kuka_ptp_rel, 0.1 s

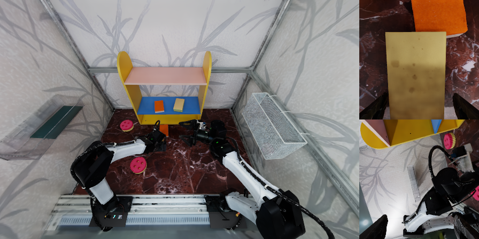R joints 19 68 45 15 -48 97, 293 -69 296, 37 92 -11, -26 -1 -97, 87. L joints -38 105 60 -21 -16 -33, 340 97 27, 46 -2 -89, -3 -100 1, 87. Camera -50 -59 799, 64 0 -77, 0 -100 0

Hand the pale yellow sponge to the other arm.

R: GRIP(87.9)
L: PTP_REL {A1 0.04, A2 0.00, A3 -0.11, A4 0.10, A5 0.01, A6 0.03}
L: GRIP(87.8)
